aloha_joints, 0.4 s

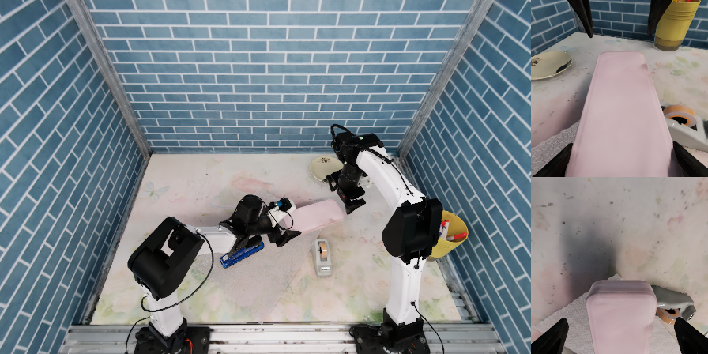R joints 14 119 117 -88 0 84, 382 -205 153, -1 0 -100, -94 -34 1, 93. L joints -36 104 48 30 31 13, 322 -42 111, 31 -88 -37, -94 -34 2, 85. Camera -131 50 887, 64 0 -77, 0 -100 0
[-0.632, 1.808, 0.839, 0.525, 0.548, 0.230, 0.91, 0.252, 2.081, 2.042, -1.533, 0.009, 1.471, 1.00]

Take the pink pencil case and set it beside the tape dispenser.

[-0.635, 1.795, 0.837, 0.525, 0.540, 0.230, 0.80, 0.252, 2.081, 2.042, -1.533, 0.009, 1.471, 1.00]
